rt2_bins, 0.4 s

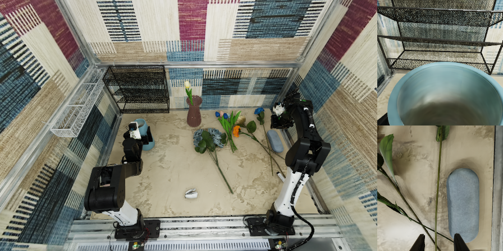R 467 -432 141, 26 -2 -97, -9 -100 0, 30. L 454 331 169, 99 5 -9, 5 -100 1, 90. Camera -85 59 870, 62 0 -78, -2 -100 -2

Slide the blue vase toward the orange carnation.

0 128 128 128 128 128 128 172 128 127 129 128 128 128 1
